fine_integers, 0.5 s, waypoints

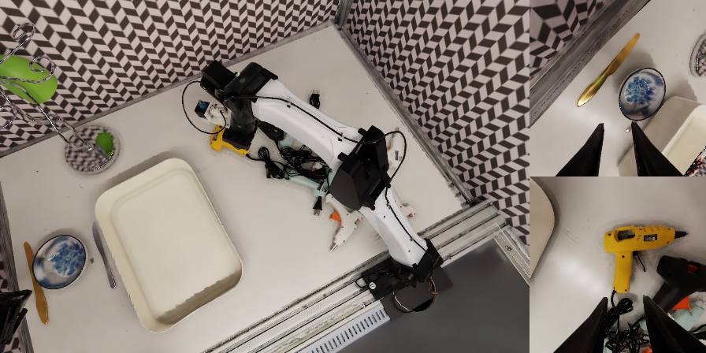R 464 -84 78, 12 10 -99, 69 -73 1, 46. L 310 481 106, 35 -11 -93, 67 -67 33, 35. Camera 146 5 750, 28 -14 -95, -45 -90 0
46426,-8449,7818,-28634,-11418,-2282,4585,31049,48125,10585,26326,11386,4059,3482

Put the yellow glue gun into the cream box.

47344,-8562,3307,-28974,-10919,-1802,4708,31071,48140,10594,26326,11386,4060,3554
